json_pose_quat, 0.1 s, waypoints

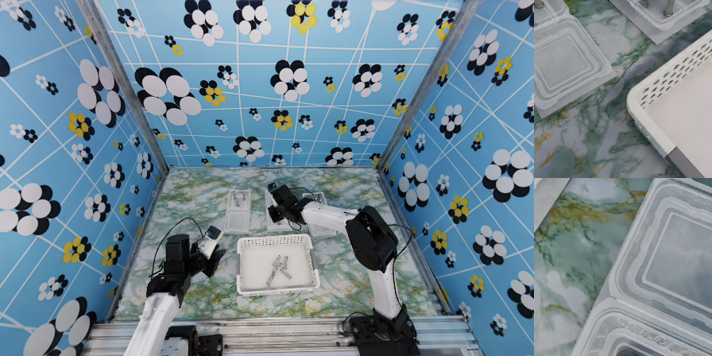R 450 -13 64, 56 22 -79, 38 -93 0, 15. L 258 206 141, 59 -53 -61, -65 -76 2, 29. Camera -74 84 878, 66 -7 -75, -10 -99 1
{"right": {"position": [0.450, -0.013, 0.064], "rotation": [0.059, -0.930, -0.182, -0.315], "gripper": 0.015}, "left": {"position": [0.258, 0.206, 0.141], "rotation": [0.161, 0.843, -0.310, 0.409], "gripper": 0.029}}

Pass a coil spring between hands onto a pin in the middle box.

{"right": {"position": [0.453, -0.013, 0.056], "rotation": [0.055, -0.932, -0.170, -0.315], "gripper": 0.000}, "left": {"position": [0.258, 0.206, 0.142], "rotation": [0.162, 0.839, -0.314, 0.413]}}
